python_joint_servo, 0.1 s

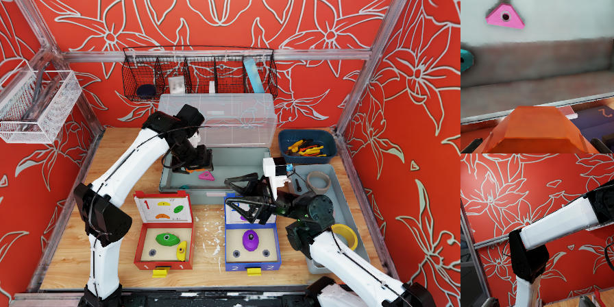R joints 31 59 33 61 -51 46, 170 -54 387, 5 93 36, 96 5 -27, 55. L joints -32 118 128 -84 9 -31, 361 51 214, 15 -26 -95, -5 -97 25, 79. Camera -132 -56 877, 64 1 -76, 0 -100 -1
right.servo_j([0.538, 1.021, 0.568, 1.063, -0.898, 0.798])
right.gripper.move(0.055)
left.servo_j([-0.556, 2.061, 2.232, -1.463, 0.150, -0.547])
left.gripper.move(0.079)

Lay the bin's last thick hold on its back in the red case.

right.servo_j([0.551, 1.009, 0.581, 1.055, -0.885, 0.792])
right.gripper.move(0.056)
left.servo_j([-0.528, 2.002, 2.244, -1.485, 0.308, -0.566])
left.gripper.move(0.068)
